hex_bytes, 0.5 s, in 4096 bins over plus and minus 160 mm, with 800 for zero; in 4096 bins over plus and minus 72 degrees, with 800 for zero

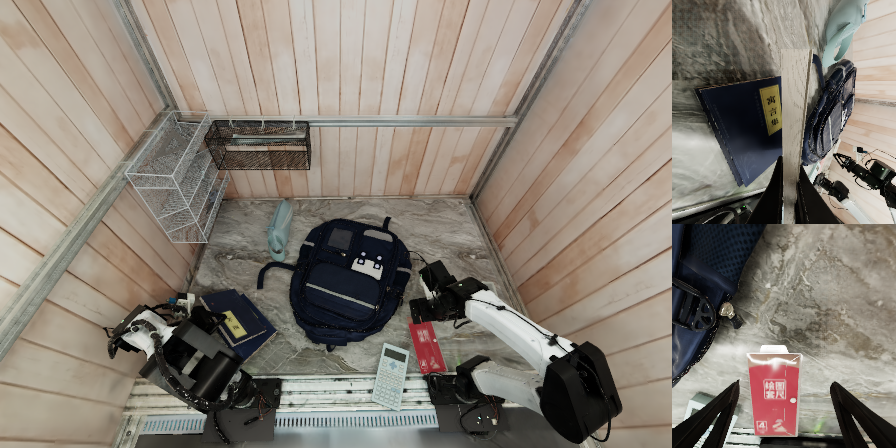R 281 827 316, -2 98 19, 99 0 11, 93. L -330 778 283, 47 70 54, 55 -71 44, 9. Camera 888, 0 78 63, 100 0 0

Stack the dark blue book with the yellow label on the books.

80180B8038048048050118008008008007FE800FFF
